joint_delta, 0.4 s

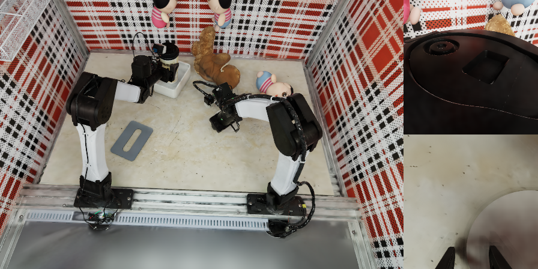R joints 32 104 59 -26 -3 -9, 324 -99 19, 25 22 -94, 64 -77 -1, 36. L joints -15 120 67 42 11 3, 555 120 139, 87 -44 -20, -45 -89 0, 76. Camera -198 -30 852, 49 0 -87, 3 -100 2

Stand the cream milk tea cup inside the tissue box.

R502502489512503501481 L500519490504498502515
